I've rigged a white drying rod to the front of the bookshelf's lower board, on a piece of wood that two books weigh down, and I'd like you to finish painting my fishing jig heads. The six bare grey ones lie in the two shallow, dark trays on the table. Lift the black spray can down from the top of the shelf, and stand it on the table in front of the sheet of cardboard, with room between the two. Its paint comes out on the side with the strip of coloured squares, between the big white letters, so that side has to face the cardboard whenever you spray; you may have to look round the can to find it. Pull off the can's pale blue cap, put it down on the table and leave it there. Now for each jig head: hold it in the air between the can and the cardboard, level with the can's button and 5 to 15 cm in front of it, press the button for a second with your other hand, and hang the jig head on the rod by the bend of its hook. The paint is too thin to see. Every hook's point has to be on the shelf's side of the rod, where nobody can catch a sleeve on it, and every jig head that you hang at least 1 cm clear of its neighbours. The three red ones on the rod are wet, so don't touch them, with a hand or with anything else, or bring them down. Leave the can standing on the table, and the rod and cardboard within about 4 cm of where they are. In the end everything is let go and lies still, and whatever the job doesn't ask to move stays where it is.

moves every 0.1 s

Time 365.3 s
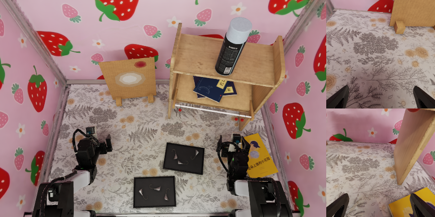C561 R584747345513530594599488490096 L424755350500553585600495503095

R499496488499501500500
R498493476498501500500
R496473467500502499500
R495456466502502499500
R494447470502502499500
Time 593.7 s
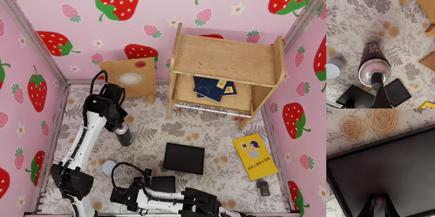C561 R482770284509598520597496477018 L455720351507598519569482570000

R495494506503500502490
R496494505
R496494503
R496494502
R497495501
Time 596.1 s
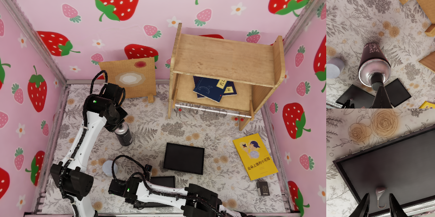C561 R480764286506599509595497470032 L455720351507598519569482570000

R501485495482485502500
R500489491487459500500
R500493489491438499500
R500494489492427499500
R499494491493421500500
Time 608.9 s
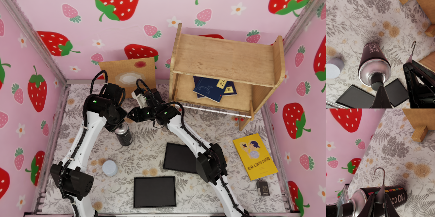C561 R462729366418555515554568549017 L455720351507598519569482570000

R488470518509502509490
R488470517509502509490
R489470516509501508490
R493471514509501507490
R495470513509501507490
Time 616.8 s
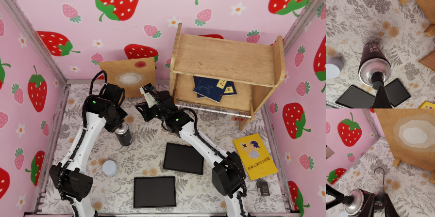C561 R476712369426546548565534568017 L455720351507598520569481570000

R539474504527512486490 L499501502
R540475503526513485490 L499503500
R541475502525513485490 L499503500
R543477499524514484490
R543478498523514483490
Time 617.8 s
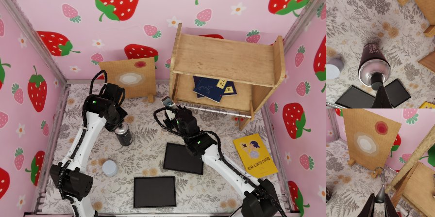C561 R508701363463537585583473548017 L454720351506598520569481570000

R543487491514518479490
R541488490512518478490
R540490489510519478490
R539489490509520478490
R538489490507520477490
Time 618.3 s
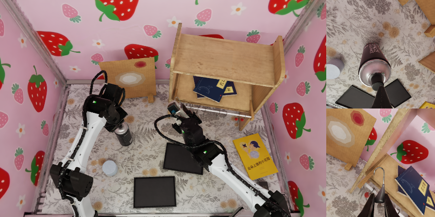C561 R523697359489531595581447526017 L454720351506598519569482570000

R537489491506520477490
R535490490505520476490
R533491490503520476490
R531492490502521475490
R528491491502521476490
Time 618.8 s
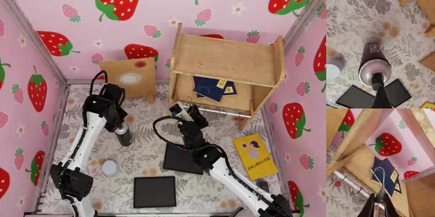C561 R534692357516523596567426506017 L454720351506598519569482570000

R526489491502521476490
R524491493502520477490
R522492495503520477490
R522499496503520478490
R522508497502520478490
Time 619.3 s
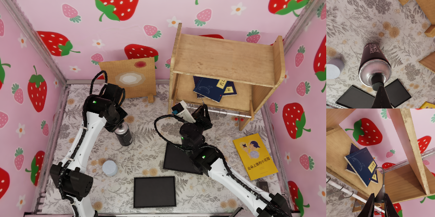C561 R543688354541511591546412490017 L454720351506598519569482570000

R526521496500520479490
R529526496499519481490
R523520496499515487490
R521517500499512491490
R516515502500509494490
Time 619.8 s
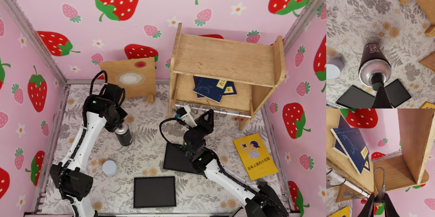C561 R551695353555502583526405485017 L454720351506598519569482570000

R515520503498508494490
R512523504497507494490
R509520504497506495490
R507517503497505496490
R506516502497504496490
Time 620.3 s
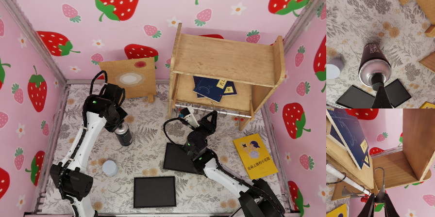C561 R556700354560500580521403484017 L454720351506598519569482570000

R506516502497504496490
R506518503496504496490
R505518503496504496490
R504517503496503496490
R502515502497503497490
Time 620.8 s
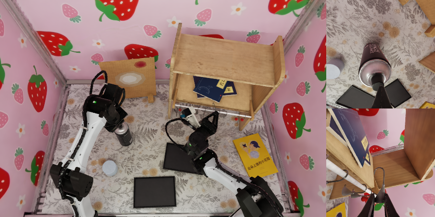C561 R558702354562499579518403485017 L454720351506598519569482570000

R501513502497503497490
R500511501497502498490
R501511501497502498490
R501511501497502498490
R501511501497502498490
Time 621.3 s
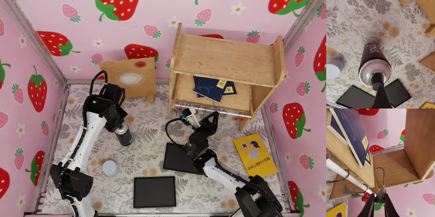C561 R558703355562499579518403485017 L454720351506598519569482570000

R501510501497502498490
R501508501497502499490
R501504500
hold
hold
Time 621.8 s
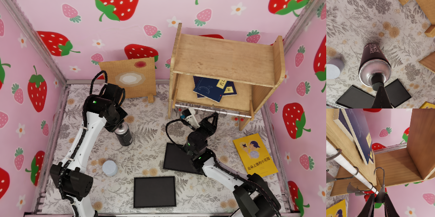C561 R558706355563500577516402487017 L454720351506598519569482570000

hold
R499498501
R499497501
R499497501
R499496501
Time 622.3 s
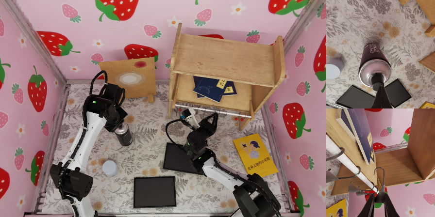C561 R558706355563501577516402488017 L454720351506598519569482570000

R499496501
R499497500
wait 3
R499501500
R499503501502500500490
R498507501
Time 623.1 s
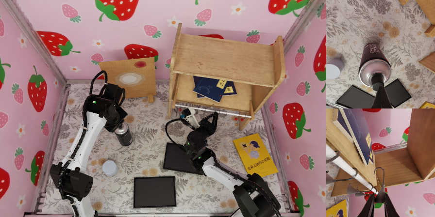C561 R558706355564500577517402486017 L454720351506598519569482570000

R497511502
R497515501
R498516501498499499490
R499514499
R499511498
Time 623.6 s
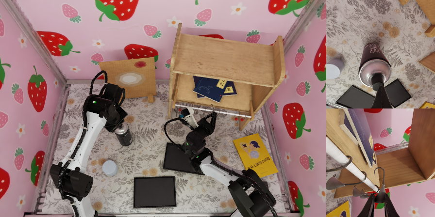C561 R557708356564499577518403485017 L454720351506598519569482570000

R499510498
R500510498498499498490
R500510498498499498490
R500511495498500498490
R501509493
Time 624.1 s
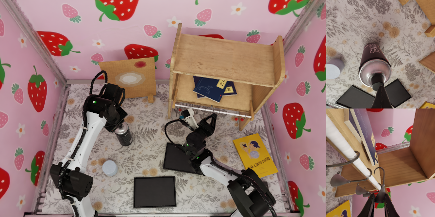C561 R558710356564500577517402486017 L454720351506598519569482570000

R501505492
R500503491
R499501489
R499499491
R499496493
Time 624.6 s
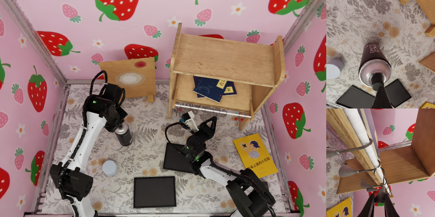C561 R558713353564500577516402486017 L454720351506598519569482570000

R499496495
R499496495
R499495495
R499496495
R500496496
